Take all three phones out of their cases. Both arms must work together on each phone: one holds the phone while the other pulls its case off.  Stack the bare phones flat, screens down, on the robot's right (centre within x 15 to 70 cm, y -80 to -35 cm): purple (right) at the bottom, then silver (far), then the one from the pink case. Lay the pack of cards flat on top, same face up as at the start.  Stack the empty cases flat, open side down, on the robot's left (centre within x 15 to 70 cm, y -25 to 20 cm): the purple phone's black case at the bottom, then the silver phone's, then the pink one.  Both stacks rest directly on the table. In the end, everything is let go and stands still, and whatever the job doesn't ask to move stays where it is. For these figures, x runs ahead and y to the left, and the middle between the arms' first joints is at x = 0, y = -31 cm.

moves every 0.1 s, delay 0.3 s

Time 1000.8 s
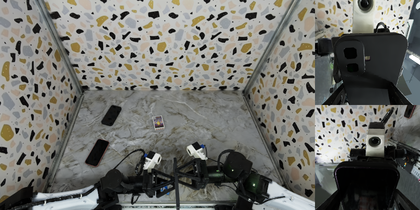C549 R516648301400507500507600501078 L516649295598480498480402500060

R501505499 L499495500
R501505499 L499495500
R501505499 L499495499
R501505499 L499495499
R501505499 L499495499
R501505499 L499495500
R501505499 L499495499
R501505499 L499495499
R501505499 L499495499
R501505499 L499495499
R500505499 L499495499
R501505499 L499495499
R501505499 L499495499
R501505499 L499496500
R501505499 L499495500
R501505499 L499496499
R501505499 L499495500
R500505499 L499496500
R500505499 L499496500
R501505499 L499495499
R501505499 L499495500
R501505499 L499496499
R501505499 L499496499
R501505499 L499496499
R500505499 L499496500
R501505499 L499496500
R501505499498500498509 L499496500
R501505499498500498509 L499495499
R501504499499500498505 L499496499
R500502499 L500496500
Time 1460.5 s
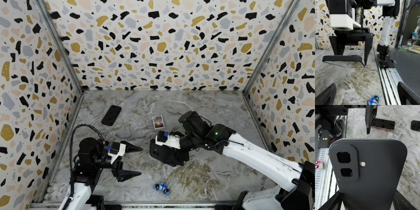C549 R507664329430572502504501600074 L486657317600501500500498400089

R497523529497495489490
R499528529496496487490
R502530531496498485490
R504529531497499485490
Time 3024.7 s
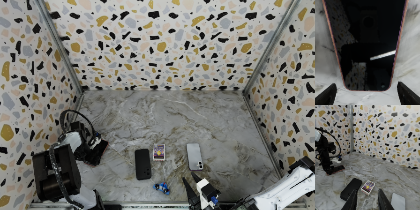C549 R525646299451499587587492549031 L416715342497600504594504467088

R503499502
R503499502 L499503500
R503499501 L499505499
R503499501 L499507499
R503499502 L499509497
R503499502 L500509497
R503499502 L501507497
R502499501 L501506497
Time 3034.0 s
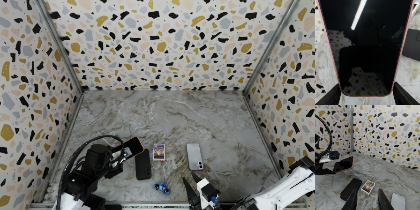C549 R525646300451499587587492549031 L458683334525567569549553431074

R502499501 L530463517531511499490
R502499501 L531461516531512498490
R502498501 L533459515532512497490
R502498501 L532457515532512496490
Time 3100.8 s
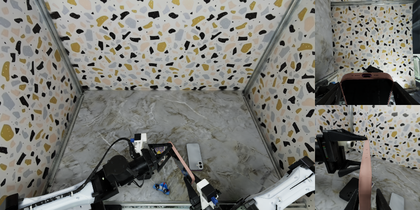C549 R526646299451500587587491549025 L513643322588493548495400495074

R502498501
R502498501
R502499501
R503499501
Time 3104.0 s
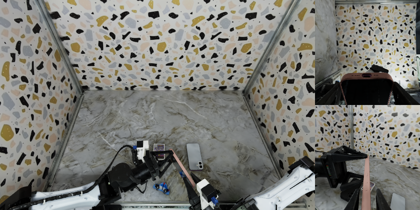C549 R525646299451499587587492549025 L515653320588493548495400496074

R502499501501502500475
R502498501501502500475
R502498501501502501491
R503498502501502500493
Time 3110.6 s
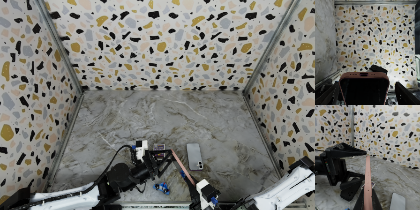C549 R525647299450500587586492549009 L514653320587493548494400496081

R502499501
R502499501
R502499501
R502499501
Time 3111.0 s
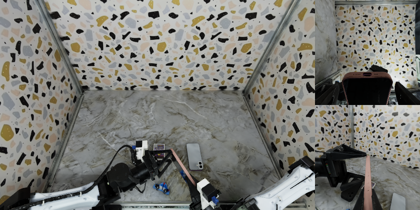C549 R525646299450500587587492549009 L514653320587493548494400496081

R502499501 L500499500500500500508
R502498501 L500499500500500500508
R502498501 L500500500500500500505
R502498501
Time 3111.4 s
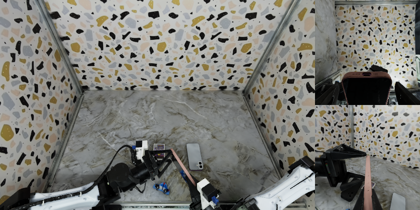C549 R525646299450500587587492549009 L514653320587493548494400496082

R502498501
R502498501
R503498501
R503498502
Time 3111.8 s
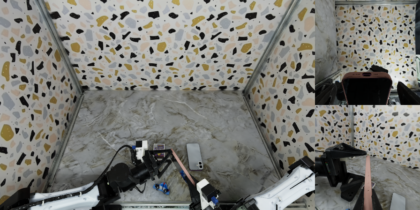C549 R525646299450500587587492549009 L514653320587493548494400496088

R503498502
R503498501
R502498501
R502498501
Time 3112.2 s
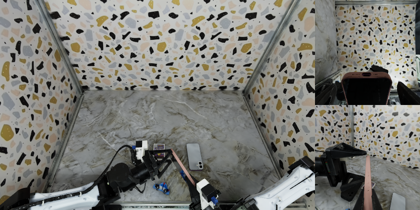C549 R525646299450500587587492549009 L514653320587493548494400496088

R502498501
R502498501
R503498501
R503498502
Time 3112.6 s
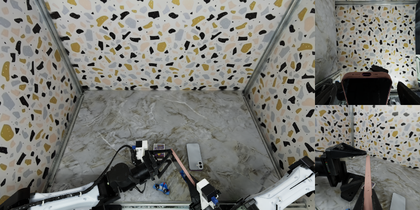C549 R525646299450500587587492549009 L514653320587493548494400496088

R503498502
R503498502
R502498501
R502498501 L502500501
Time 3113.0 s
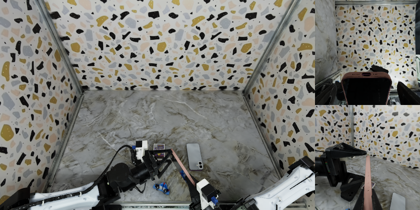C549 R525646299450500587587492549009 L514653320587493548494400496088

R502498501 L503501502
R502498501 L503501502
R502498501 L502499501
R503498501 L501497501
R503498501 L501496501
R503498502 L501497501
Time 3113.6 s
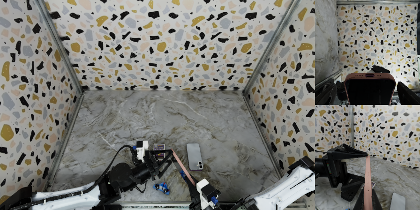C549 R525646299451500587587492549009 L514654321587494548495400497088

R503497502 L500498501
R502497502 L500498500
R502498501
R502498501
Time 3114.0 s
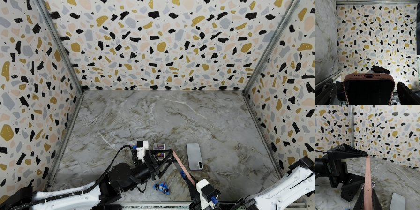C549 R525646299451500587587492549009 L514654321587493548495400496088

R502498501
R502498501
R502498501
R503498501
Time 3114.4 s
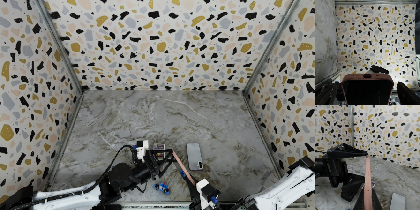C549 R525646299451500587587492549009 L514653321587493548494400496088

R503498502 L500500500500500500490
R503498502 L500500500500500500490
R503498502 L500500500500500500494
R503498501
R503498501
R503498502
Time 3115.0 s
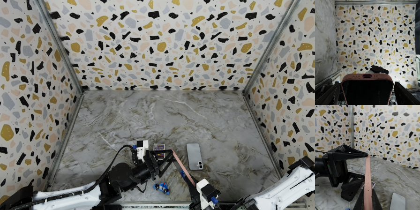C549 R525646299451500587587492549009 L514653321587493548494400496079

R503498502
R503498501
R502498501
R502498501
R502498502
R502497501
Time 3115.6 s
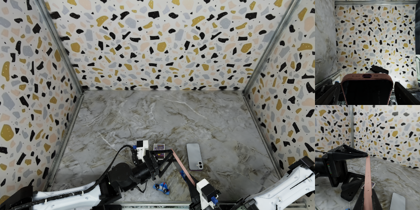C549 R525646299451500587587492549009 L514653321587493548494400496079

R502497501
R502497501
R502498501
R502498501
R502498501
R502498501
R502498501
R503498502 L500500500500500500476
R503498502 L500499500500500500476
R503498502 L500499500500500501481
R503498502 L500499500500500501481
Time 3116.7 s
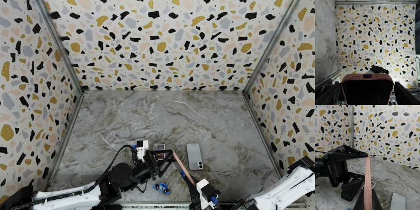C549 R525646299451500587587492549009 L514653321587492548494400496077

R503498501 L500499500500500501481
R503498501
R503498501
R503498502
R503498502
R503498502
R503498502
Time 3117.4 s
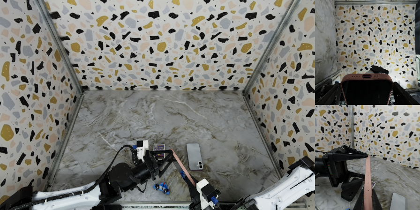C549 R525646299451500587587492549009 L514653321587493548494400496074

R503498501
R503498502
R503498502
R503498502
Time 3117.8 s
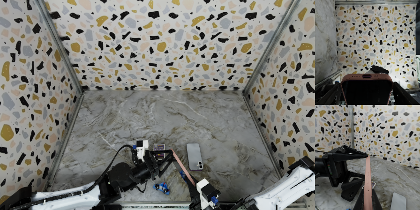C549 R525646299451500587587493549009 L514653321587493548494400496074

R503499501
R502499501
R502499501
R503499502
R503499501
R502499501
R503499501
R503499502502502500492
R503498502
R503498502502502500492
R502499501
R503499501
R503499502
R503499502
R503499502
R503499501
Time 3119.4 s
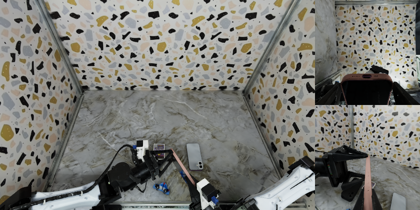C549 R525646299451500587587493549009 L514653321587493548494400496074

R503499502
R503499502
R503499502 L506499504500503500490
R502499501 L512497508500505500490
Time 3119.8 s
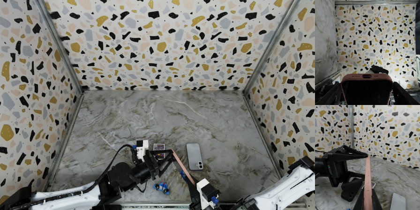C549 R525646299451500587587493549009 L514653321587493548494400496074

R502498501 L518493511501506499490
L520493512500507497490
R497501498 L520495511499507497490
R493503494498497500493 L521496510499507497490
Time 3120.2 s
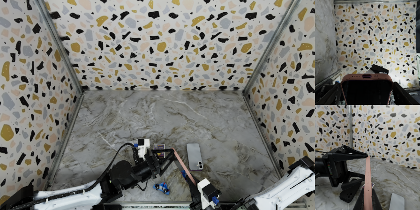C549 R526645300453498588588492547009 L516652322588493546495400494074

R491503491498496501492 L516497506499506498490
R489503489497495503493 L516498505498506498490
R487503486496494503492 L517498505498506499490
R487503485496493504492 L519498506498506499490
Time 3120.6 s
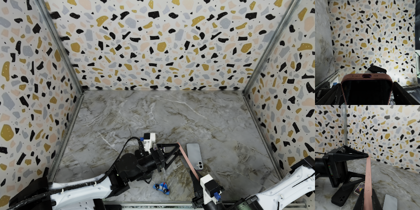C549 R529644304458497591590489542009 L521650326590490542492401492074

R486503484496493504492 L516497504498505499490
R484503482496492505492 L515497503498505499490
R483503481495492505492 L516497502497505500490
R482503480495491506492 L518497503497506500490
